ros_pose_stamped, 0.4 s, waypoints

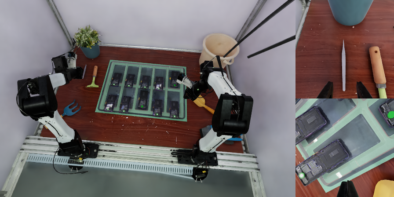R 309 -246 93, 5 38 -92, 78 -59 -20, 0. L 459 403 79, 75 0 -66, 0 -100 0, 33. Camera -147 -45 872, 48 1 -88, 6 -100 2
right_pose: {position: {x: 0.3092, y: -0.2462, z: 0.0935}, orientation: {x: -0.887, y: -0.420, z: -0.105, w: 0.163}}
right_gripper: {position: 0.0000}
left_pose: {position: {x: 0.4590, y: 0.4033, z: 0.0791}, orientation: {x: -0.912, y: -0.002, z: -0.411, w: 0.001}}
left_gripper: {position: 0.0330}

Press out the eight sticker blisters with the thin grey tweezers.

left_pose: {position: {x: 0.5069, y: 0.4130, z: 0.0690}, orientation: {x: -0.899, y: -0.006, z: -0.437, w: 0.016}}
left_gripper: {position: 0.0324}
